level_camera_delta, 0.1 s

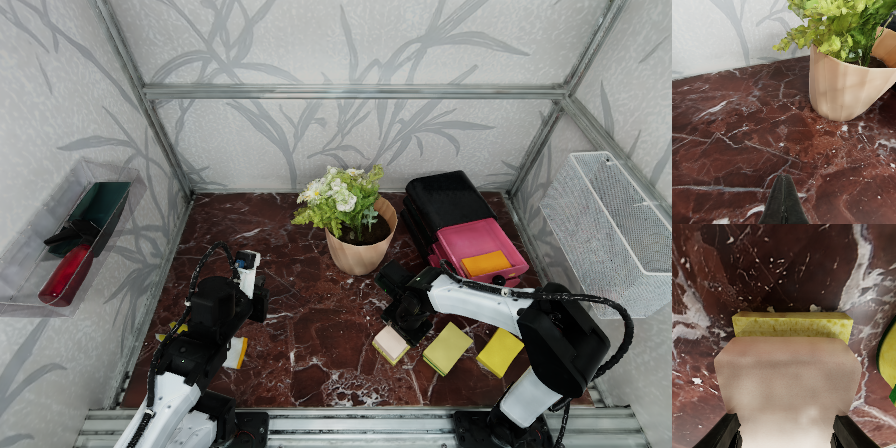R 162 838 343, -6 100 4, 68 7 -73, 57. L -168 675 394, 27 43 86, 95 -1 -30, 0. Camera 882, 0 77 64, 100 0 0

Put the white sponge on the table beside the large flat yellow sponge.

R503506501500500498495 L500500500
